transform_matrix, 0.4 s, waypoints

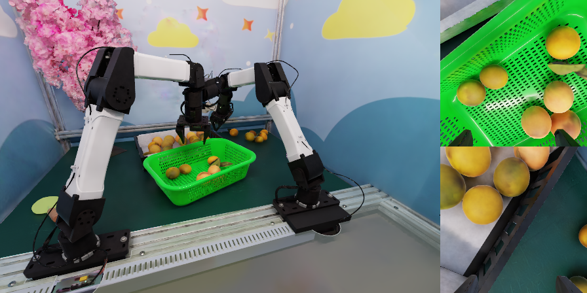R 523 -175 123, 41 4 -91, 67 -69 27, 65. L 279 -8 153, 20 1 -98, -23 -97 -6, 72. Camera -402 90 432, 88 -26 -40, -28 -96 0
right matrix: 0.615 0.673 0.412 0.523 0.725 -0.688 0.042 -0.175 0.312 0.273 -0.910 0.123; gripper: 0.065
left matrix: 0.952 -0.235 0.198 0.279 -0.242 -0.970 0.012 -0.008 0.190 -0.059 -0.980 0.153; gripper: 0.072

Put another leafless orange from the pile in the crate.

right matrix: 0.616 0.698 0.365 0.539 0.777 -0.614 -0.138 -0.283 0.127 0.369 -0.921 0.125; gripper: 0.064
left matrix: 0.902 -0.340 0.265 0.224 -0.371 -0.926 0.073 -0.071 0.221 -0.164 -0.961 0.125
